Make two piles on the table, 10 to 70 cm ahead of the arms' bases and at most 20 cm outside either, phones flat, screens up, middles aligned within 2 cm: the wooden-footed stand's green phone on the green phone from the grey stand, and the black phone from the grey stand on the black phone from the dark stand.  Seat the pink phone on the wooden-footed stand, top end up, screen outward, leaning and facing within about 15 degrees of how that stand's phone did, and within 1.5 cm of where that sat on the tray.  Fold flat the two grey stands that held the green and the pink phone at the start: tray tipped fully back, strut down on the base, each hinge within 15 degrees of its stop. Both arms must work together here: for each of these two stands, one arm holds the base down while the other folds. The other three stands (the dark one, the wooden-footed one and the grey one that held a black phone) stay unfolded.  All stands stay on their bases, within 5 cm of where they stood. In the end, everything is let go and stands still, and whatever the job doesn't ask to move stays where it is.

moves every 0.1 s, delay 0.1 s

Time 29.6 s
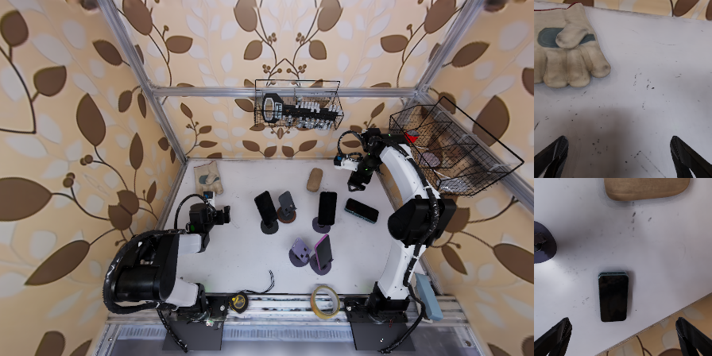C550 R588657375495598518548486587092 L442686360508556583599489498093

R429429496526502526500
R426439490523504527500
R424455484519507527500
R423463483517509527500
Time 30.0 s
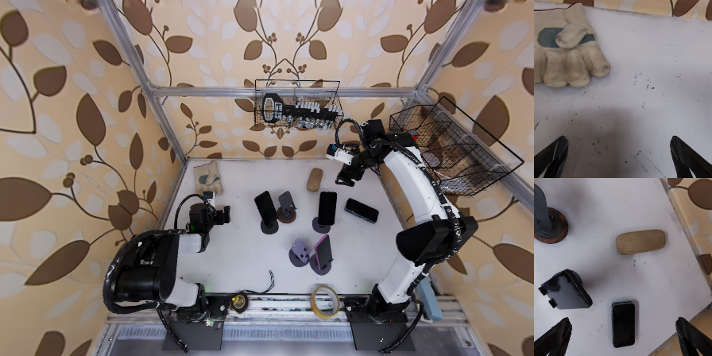C550 R568641372476590537552480583092 L442686360508556583599489498093

R424472482515511526500
R425476482514512526500
R427483483512514525500
R429487485511516524500
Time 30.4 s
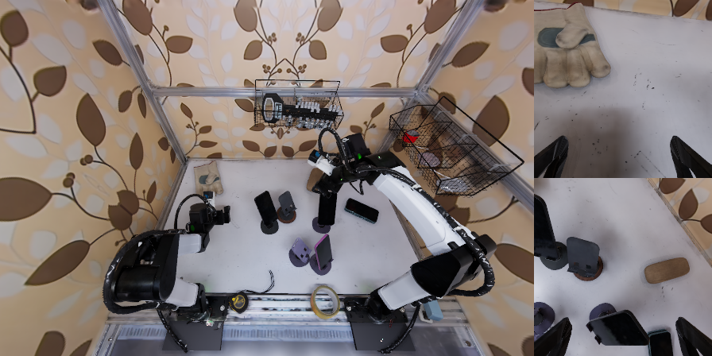C550 R544641361463582543560486579092 L442686360508556583599489498093

R430493486509517522500
R430496487508517522500
R435499489507515520500
R440500492506514518500
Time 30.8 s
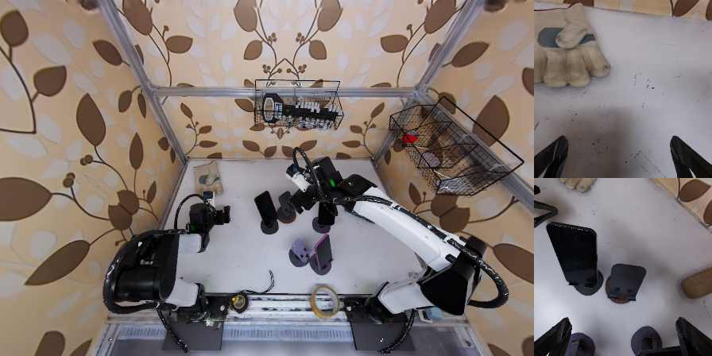C550 R522648350458578546568494573092 L442686360508556583599489498093

R448501499505512515500
R453505503504511513500
R462507506503508510500
R468506506503506509500
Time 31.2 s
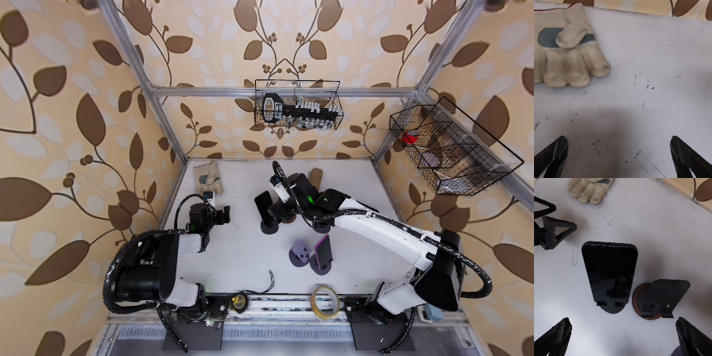C550 R507655346456575549574500567092 L442686360508556583599489498093

R477496507504504508500
R483489507505503508500
R488484506505502508500
R488482506505501508500
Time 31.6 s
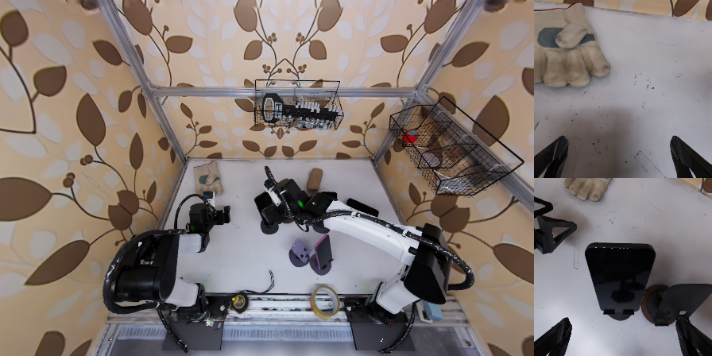C550 R503660346457576549576501565092 L442686360508556583599489498093

R489483505505501507500
R489483505505501507500
R490484505505500506500
R492487504504500505500
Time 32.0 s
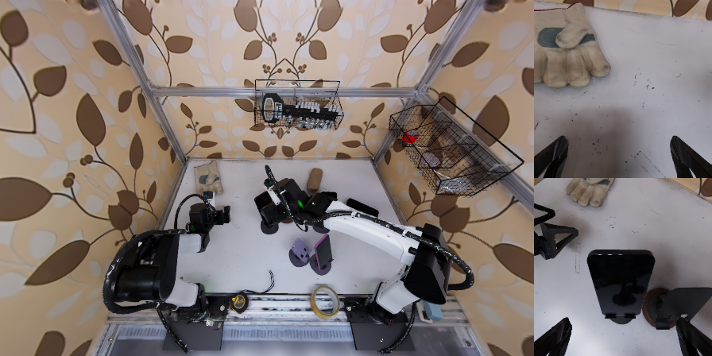C550 R501658347455574550577503564092 L442686360508556583599489498093

R495489503503500503500
R498492502
R499494501
R500495500
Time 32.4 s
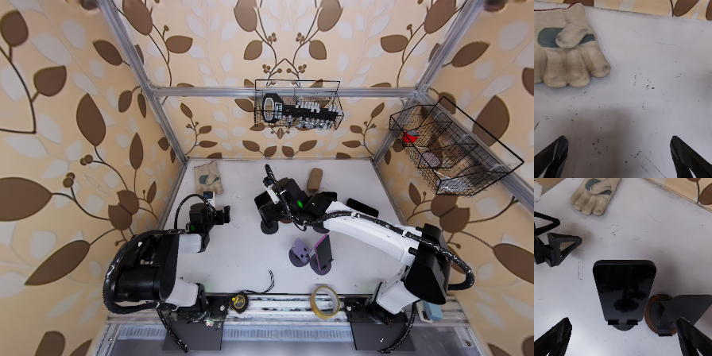C550 R500657348453571552577503564092 L442686360508556583599489498093

R500495500
R500496500
R500497500
R501498499
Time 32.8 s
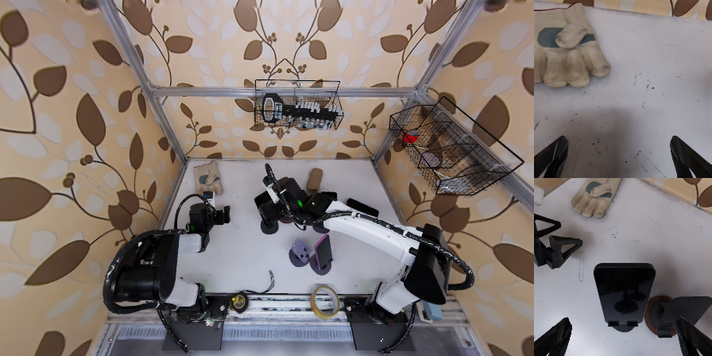C550 R499656348453571553577503564092 L442686360508556583599489498093

R501500499
R501500498
R502500499
R502501499
R502501499
R502501499
R502500499
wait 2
R501502499
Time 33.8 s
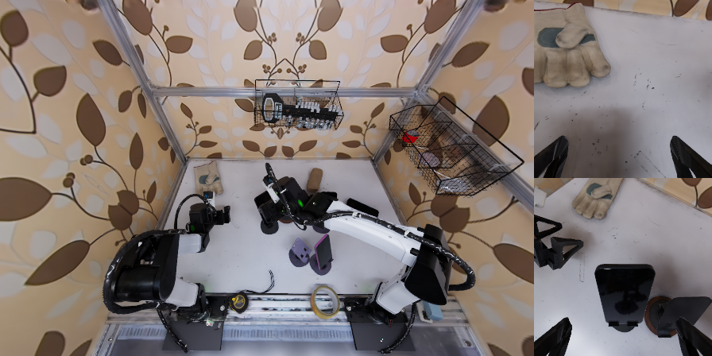C550 R499655348453570553577503564092 L442686360508556583599489498093

R500502500
R500502500
R496511506
R492518512
R490521514
R488525516
R487524516
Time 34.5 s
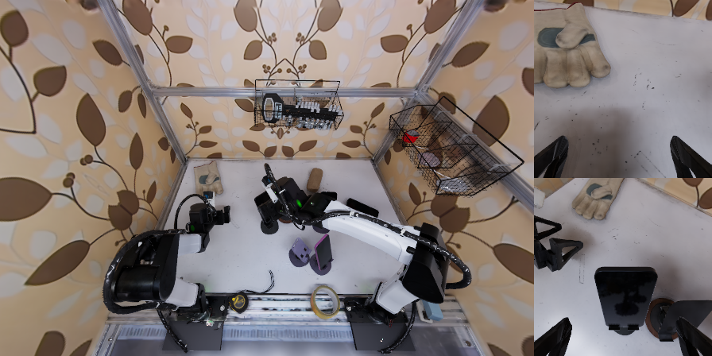C550 R498657349453571553577503564092 L442686360508556583599489498093

R488520516
R489515516
R491509514
R490507513
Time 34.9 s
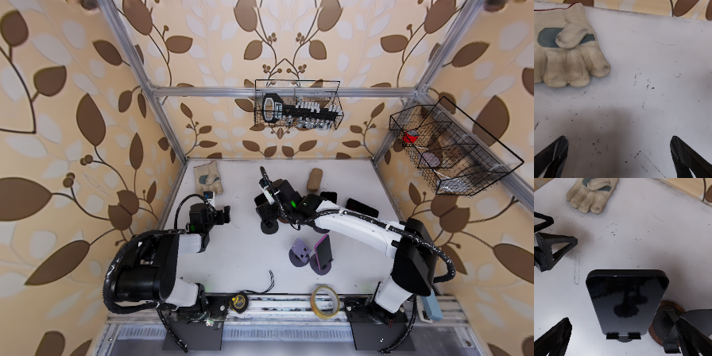C550 R496663351454572552577502564092 L442686360508556583599489498093

R490508513
R490511514
R491513514
R492512513
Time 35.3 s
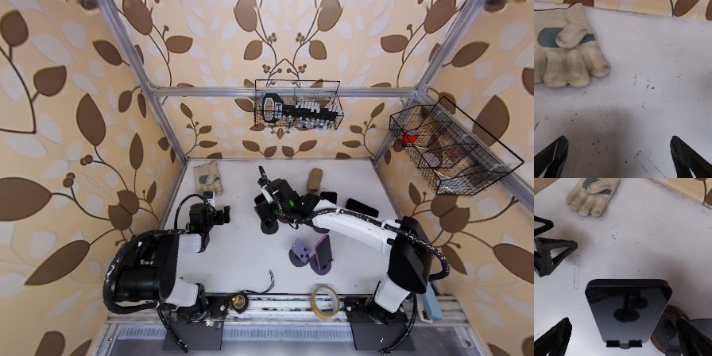C550 R495663353454571553577503564092 L442686360508556583599489498093

R493509511
R494506510
R494505509
R494506509
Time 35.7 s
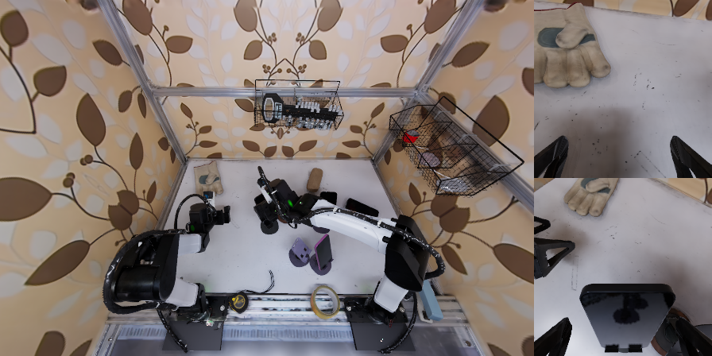C550 R494664353454571553577502564092 L442686360508556583599489498093

R495507509
R496507507
R498505503
R498500501
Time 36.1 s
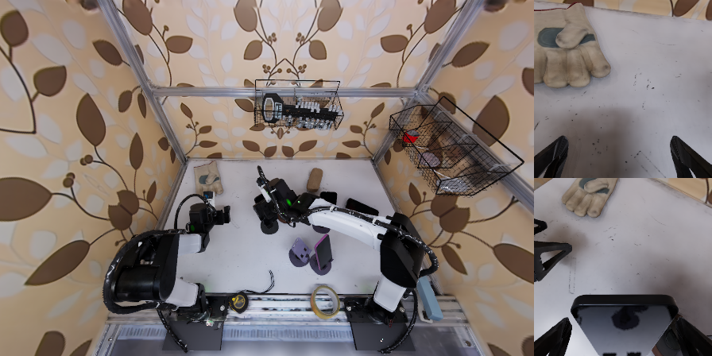C550 R494666355454571553577503564092 L442686360508556583599489498093

R498498500
hold
hold
hold
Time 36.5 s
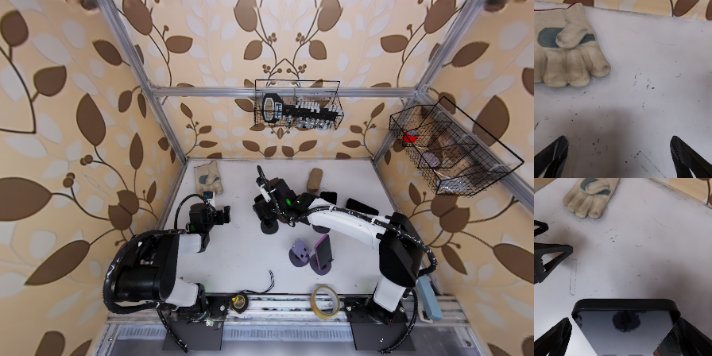C550 R493666356453571553577503564092 L442686360508556583599489498093

R500500499500500500460
R500500499500500500460
R500500499500500500460
R501500499500500500460
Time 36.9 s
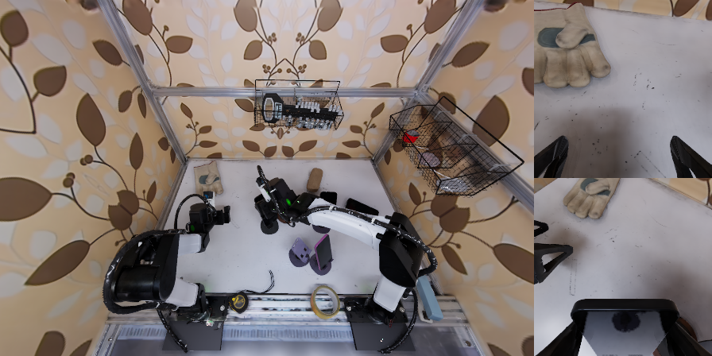C550 R493666356453571553577503564071 L442686360508556583599489498093

R500500499500500500460
R500500499500500500460
R499489502
R498478505
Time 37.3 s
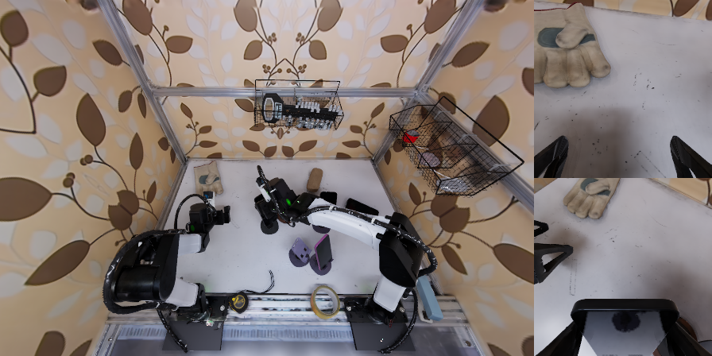C550 R493666356453571553577503564071 L442686360508556583599489498093

R508460502502505497490
R520446498505510495490
R549447493506518489490
R575448490508526485490
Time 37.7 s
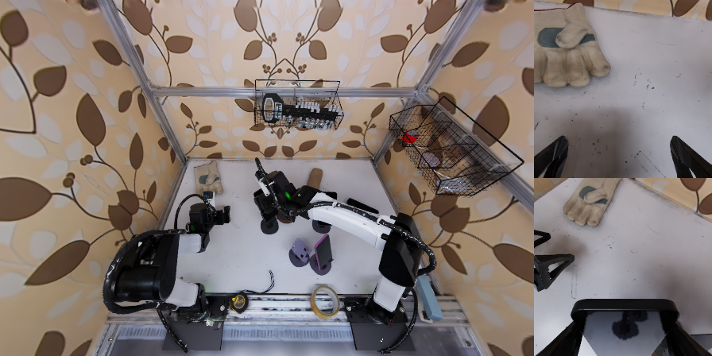C550 R494658357457572555579500561071 L442686360508556583599489498093

R589450487508529486490
R593455487508530488490
R593470486504528491490
R593487485500526492490
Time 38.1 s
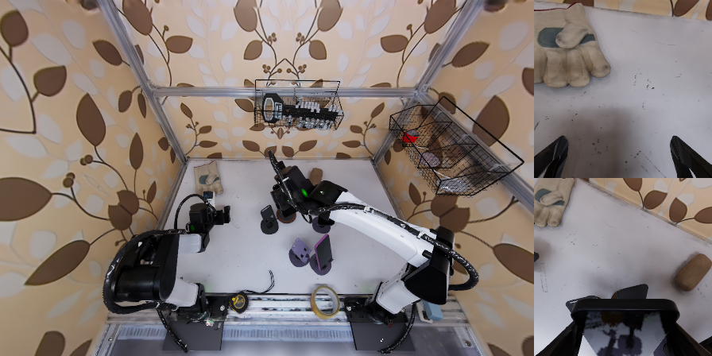C550 R516643354478571567590487542071 L442686360508556583599489498093

R593501486496523493490
R589507484494521495490
R584512482490518498490
R580516479488516501490
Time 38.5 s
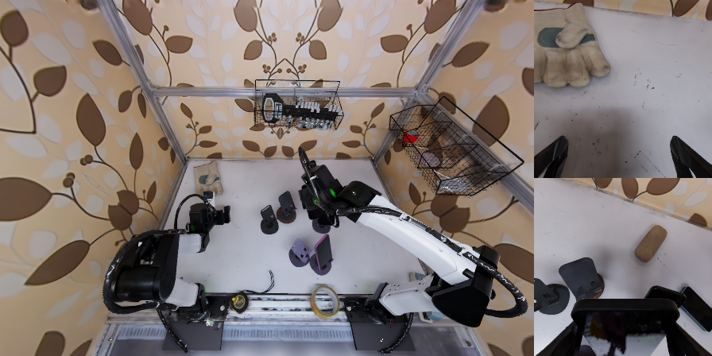C550 R543643351497574567596484522071 L442686360508556583599489498093

R574524477483513503490
R569532473479510504490
R563541472475507505490
R559547470471505506490
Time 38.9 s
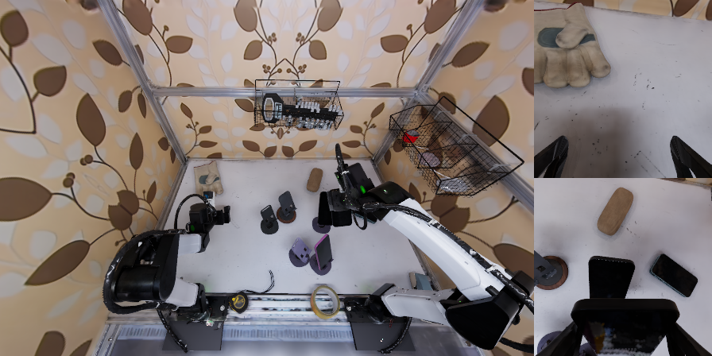C550 R569649347506584554599490506071 L442686360508556583599489498093

R551554469468503506490
R544558470466502506490
R532566471464500506490
R524569471463499506490
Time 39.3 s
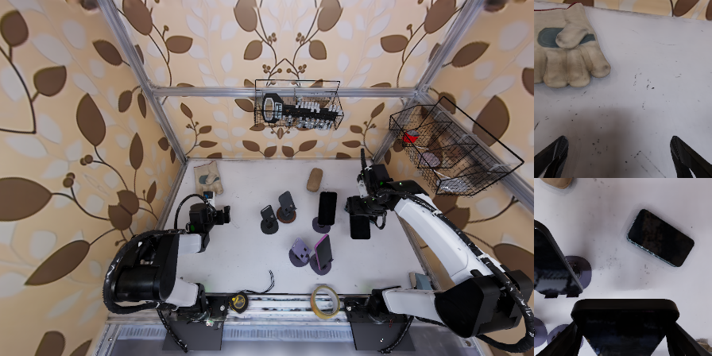C550 R588665341505596528600495496071 L442686360508556583599489498093

R514563472466498506490
R507557474470497506490
R501548476475497505490
R498542477479497504490
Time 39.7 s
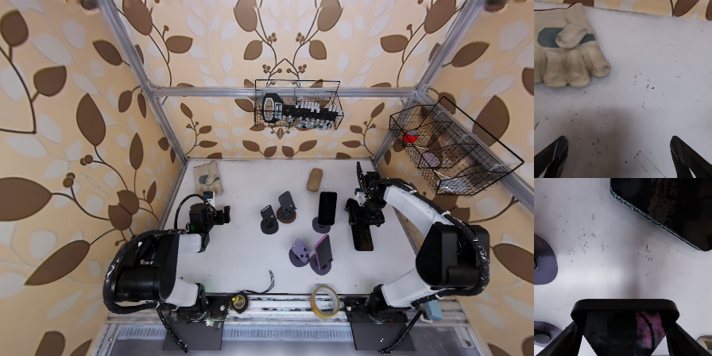C550 R594685337501600497600499497071 L442686360508556583599489498093

R497533479483498503490
R498528479485498502490
R498523481488499502490
R499520481489499502490
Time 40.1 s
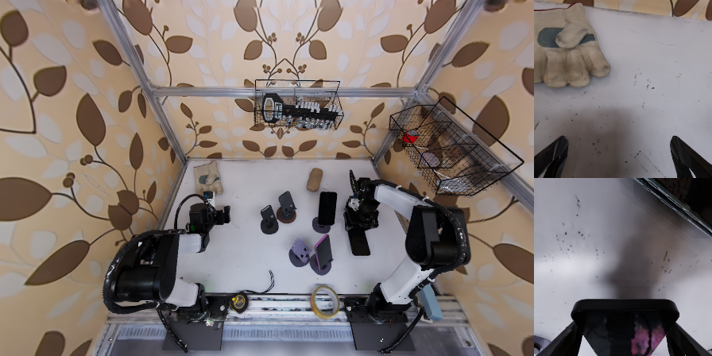C550 R593695336499599486600501498071 L442686360508556583599489498093

R499517480490500501490
R499514479491500501490
R499512477491500501490
R499510476490500501490
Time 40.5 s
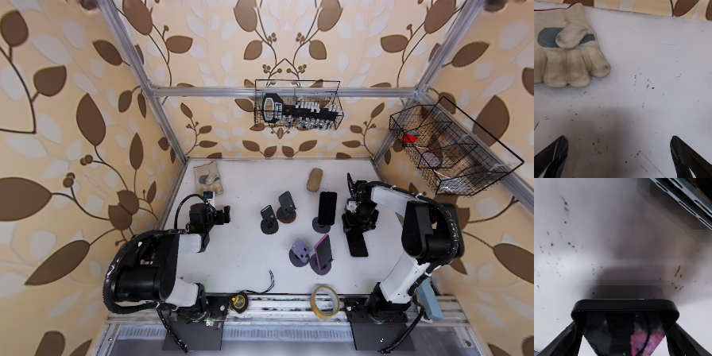C550 R593701336499599484600501499071 L442686360508556583599489498093

R500507477490500501490
R500506478490500501490
R500506479491500501490
R500505479491500501490
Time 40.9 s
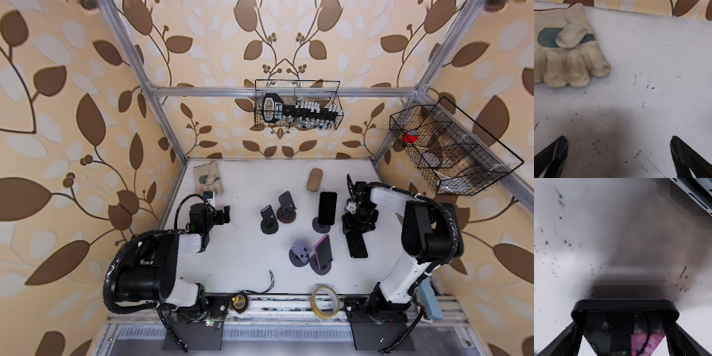C550 R593701335498599483600502499071 L442686360508556583599489498093

R500505480491500500490
R500505480491500500490
R500504481492500500490
R500502485494500500490
R501500491496500500490
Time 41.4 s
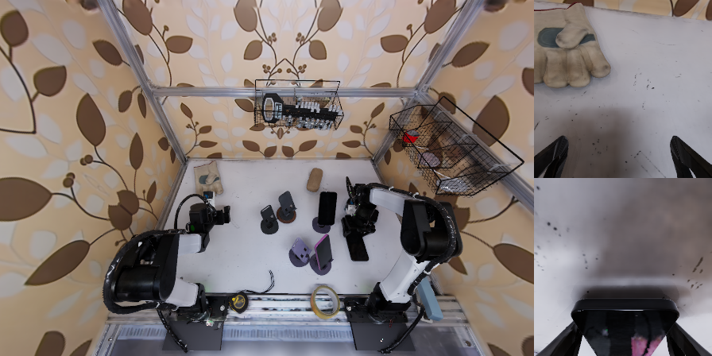C550 R593703332498598479600502499071 L442686360508556583599489498093

R501500491497500500490
R501500491497500500522
R500500492497500500522
R500500494497500500520
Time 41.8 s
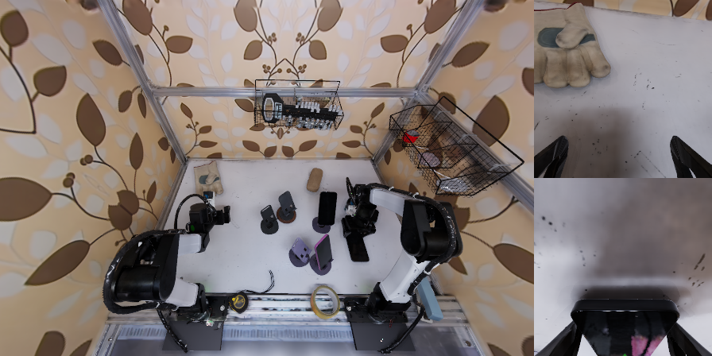C550 R593703331498597477600502499082 L442686360508556583599489498093

hold
hold
hold
R500499502
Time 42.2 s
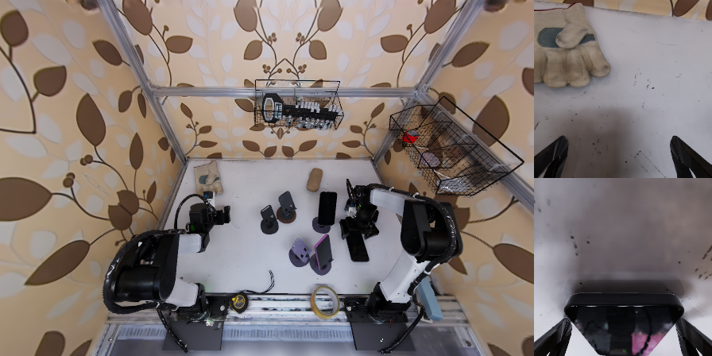C550 R593703329497597475600502498092 L442686360508556583599489498093

R501486501500499500500
R501473500499498500500
R503455494508491499500
R504440489519484498500
R499434474527480499500
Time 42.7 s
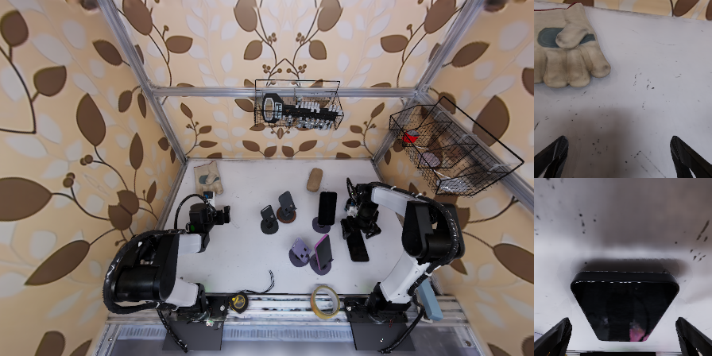C550 R593699328497596472600503500092 L442686360508556583599489498093

R494437463528478500500
R483449461527478501500
R476457464525478503500
R467461471526480505500
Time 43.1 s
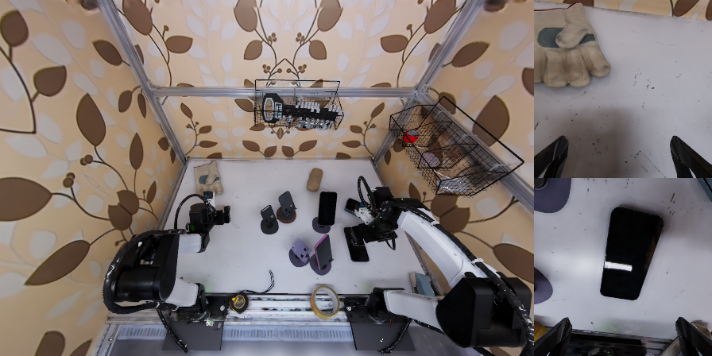C550 R591677317500600505597499522092 L442686360508556583599489498093

R462462476527482508500
R454462483528483512500
R449461487529486515500
R446465490526486518500
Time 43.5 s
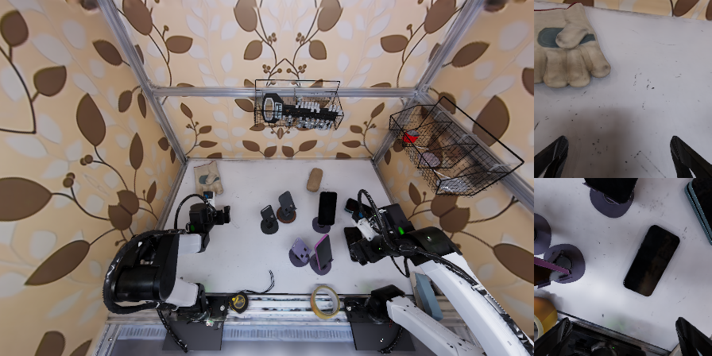C550 R579665308489594531589495545092 L442686360508556583599489498093

R446467492523487519500
R451472498520491519500
R454474501518493520500
R463482503514496518500
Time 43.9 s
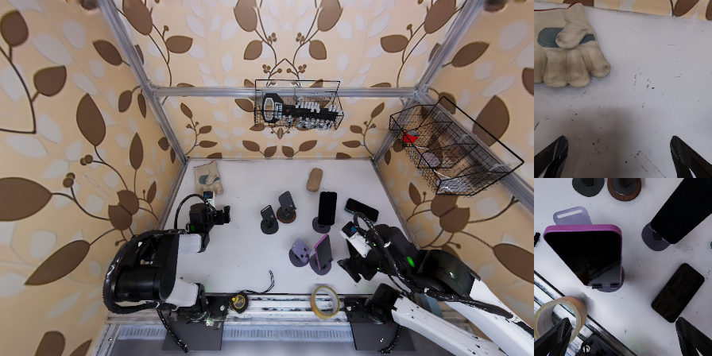C550 R562658301467585542576497565092 L442686360508556583599489498093

R469488504511496516500
R478489506509499513500
R484486508508501512500
R488482509508502511500
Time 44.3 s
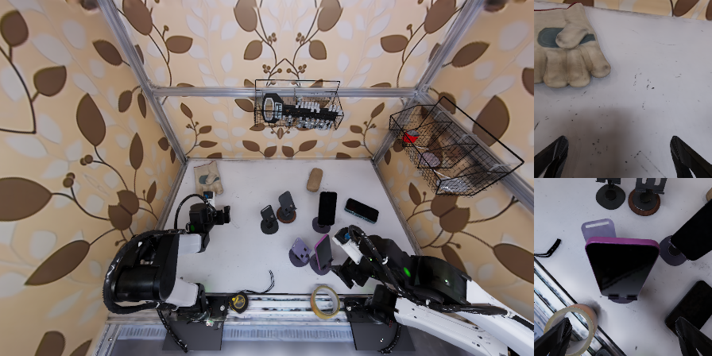C550 R555660299459581543571499570092 L442686360508556583599489498093

R489482510507502511500
R490483509507502510500
R490484508506502510500
R492486507505502508500
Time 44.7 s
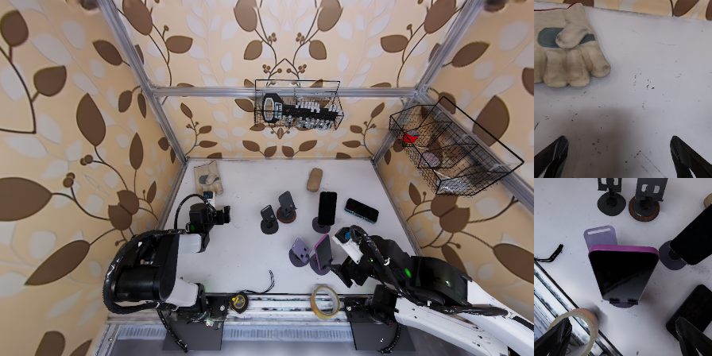C550 R554658300457578545572499570092 L442686360508556583599489498093

R494490505504501506500
R496494503503501503500
R497496502
hold
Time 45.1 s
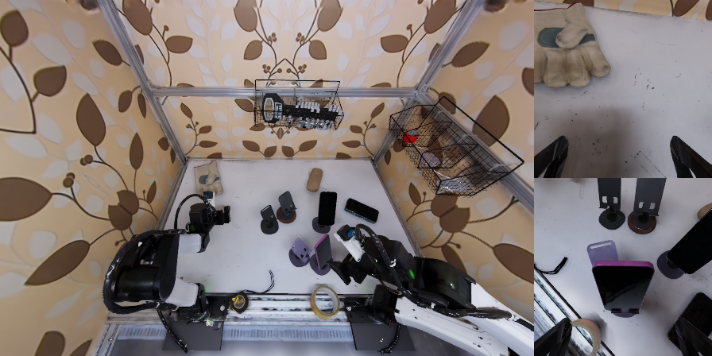C550 R552655302453573549573501569092 L442686360508556583599489498093

hold
hold
hold
hold
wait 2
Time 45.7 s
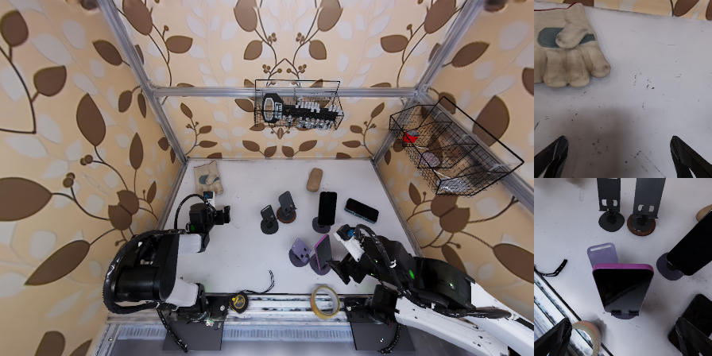C550 R552655302453573550573501568092 L442686360508556583599489498093

hold
hold
R495509506499500500500
R490516511498501500500
R488519512
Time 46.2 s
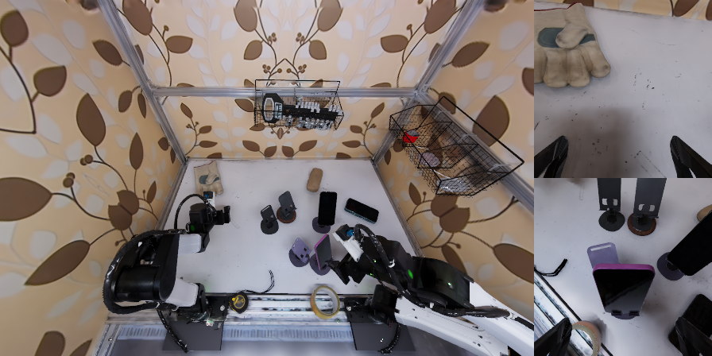C550 R551656303454574549573500568092 L442686360508556583599489498093

R487516512
R487510511501499503500
R488507511502499504500
R489506510501499503500
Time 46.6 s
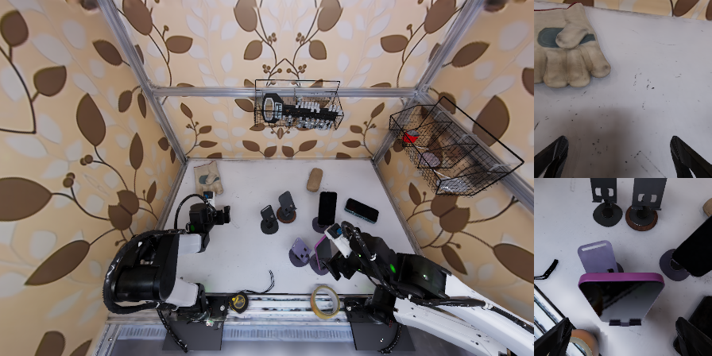C550 R549662306456576548575500567092 L442686360508556583599489498093

R492503507501499503500
R493502506501498502500
R493503505501498502500
R493505506
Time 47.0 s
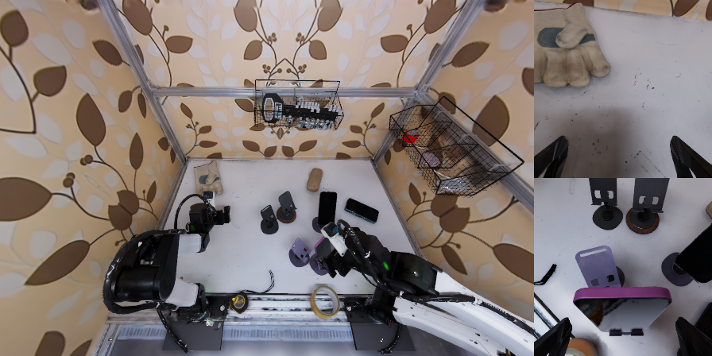C550 R547664308456575549575501566092 L442686360508556583599489498093

R494506506
R495505505
R496502504
R496500502
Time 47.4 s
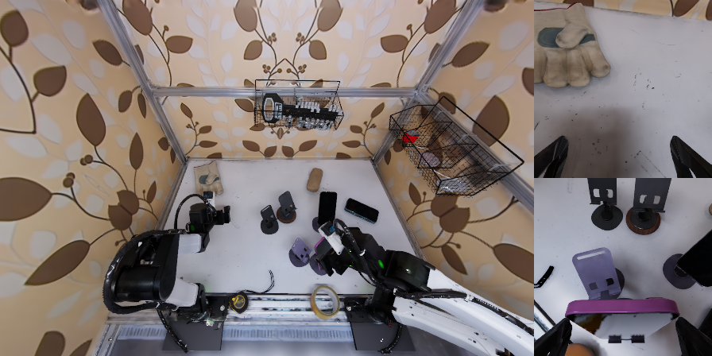C550 R546666309456575549575501566092 L442686360508556583599489498093

R497499502
R498500501
hold
hold
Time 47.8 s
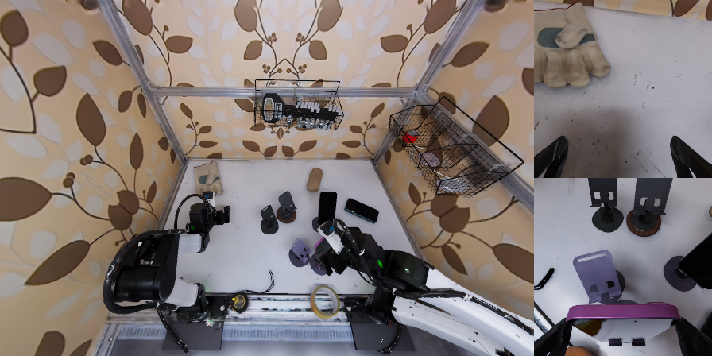C550 R545666310455575549575501567092 L442686360508556583599489498093

hold
hold
hold
hold
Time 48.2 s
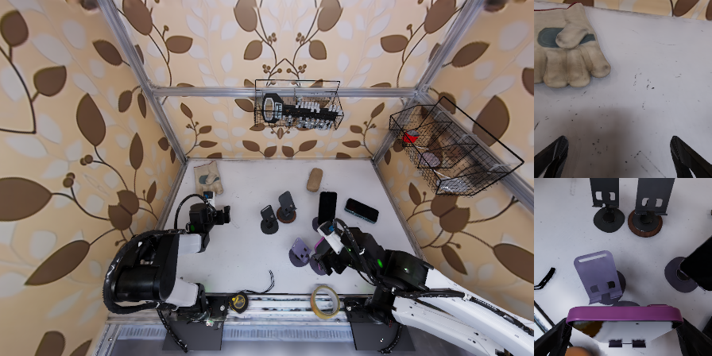C550 R545666310454575548574501567092 L442686360508556583599489498093

hold
hold
R501500500500500500460
R501500500500500500460
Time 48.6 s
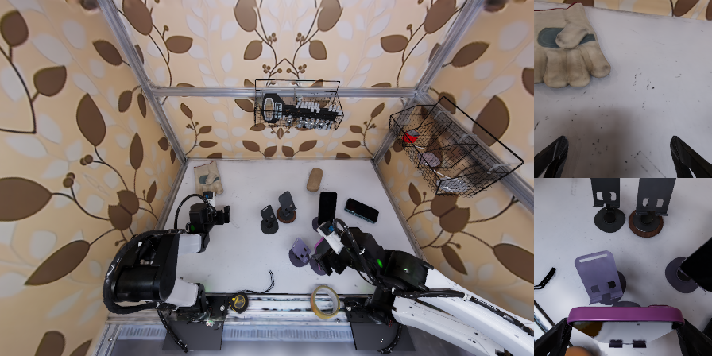C550 R545666310454575548574502568083 L442686360508556583599489498093

R500500500500500500460
R500501500500500500460
R500501500500501500460
R500500500500501500460
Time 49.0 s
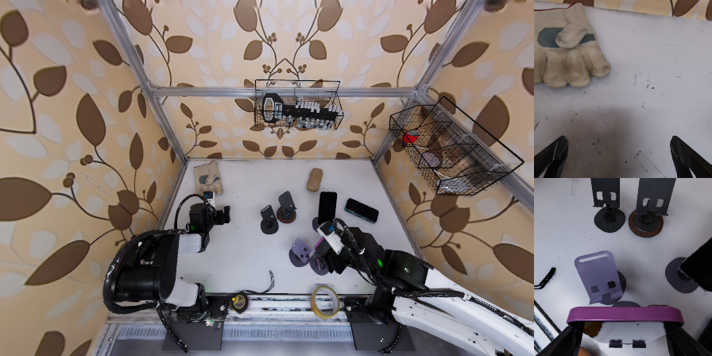C550 R545666310454575548574502568071 L442686360508556583599489498093

R499489501
R498478502
R499456500497500498490
R499436499494500497490
R493431509488499494490
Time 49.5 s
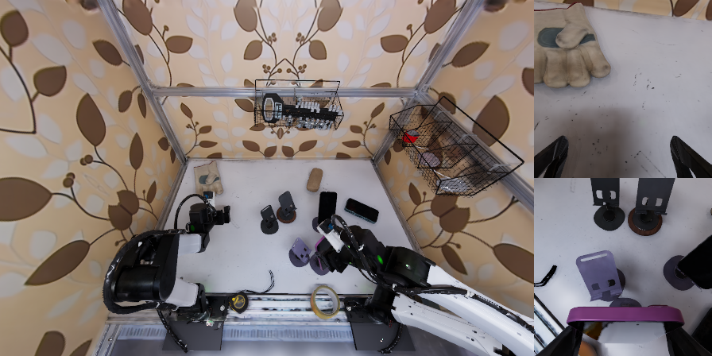C550 R545664310456577546574501568071 L442686360508556583599489498093

R490443518482497490490
R484465536481497488490
R477479547483496489490
R472492555488496493490
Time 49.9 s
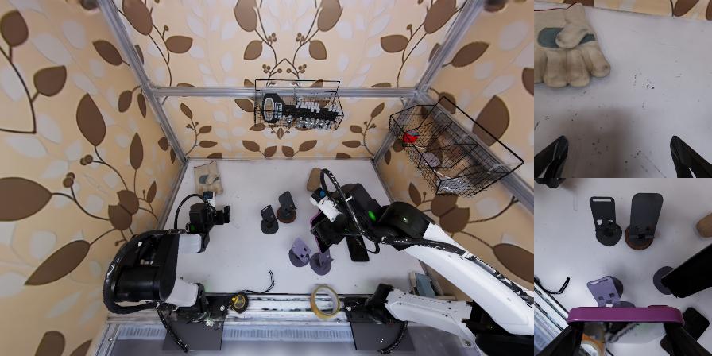C550 R540643319462585538575504566071 L442686360508556583599489498093

R470489560495497498490
R467494564500498502490
R464499567503499504490
R465507562505499505490
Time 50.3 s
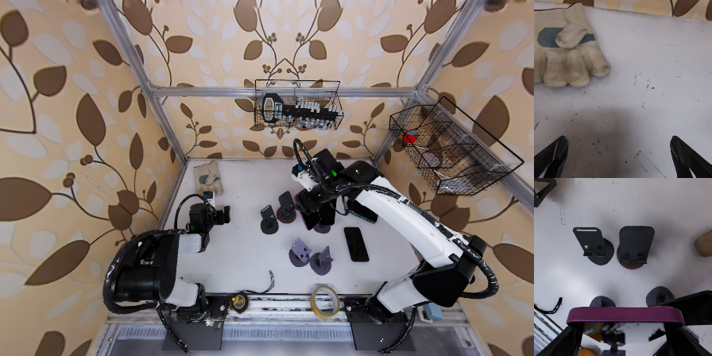C550 R529645344469591528576506565071 L442686360508556583599489498093

R465510559507499506490
R469511548508499507490
R472509542508499507490
R477508532508499507490
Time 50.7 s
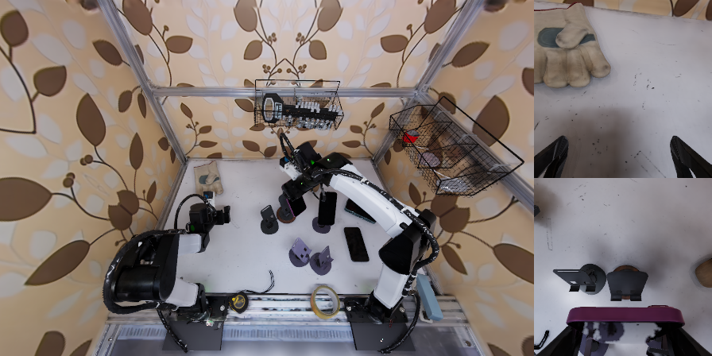C550 R520654360468590530576505565071 L442686360508556583599489498093

R480508526507500506490
R485509517505499505490
R490515509502499502490
R493513505
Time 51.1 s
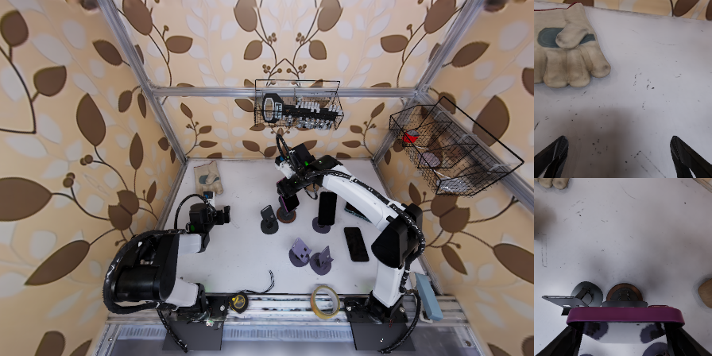C550 R516658366465587534576505565071 L442686360508556583599489498093

R494507504
R494500504
R495498503
R495498503
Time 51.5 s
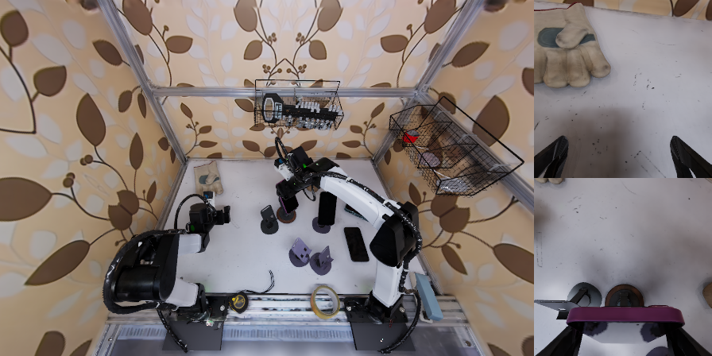C550 R515661367465587534576505565071 L442686360508556583599489498093

R496498502
R497499501
R498498501
R498497501
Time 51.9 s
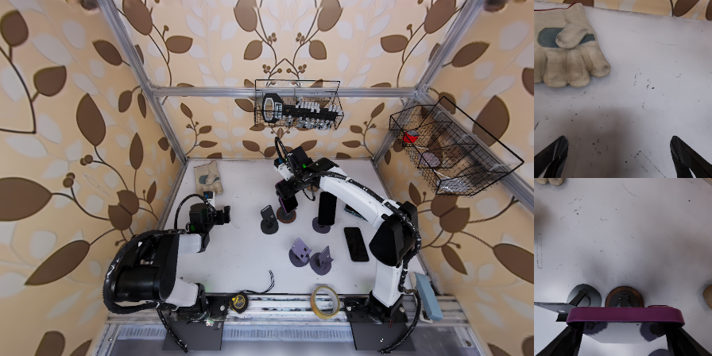C550 R515661367465587534576505565071 L442686360508556583599489498093

R498497501
R499497501
R499497501
R499496501
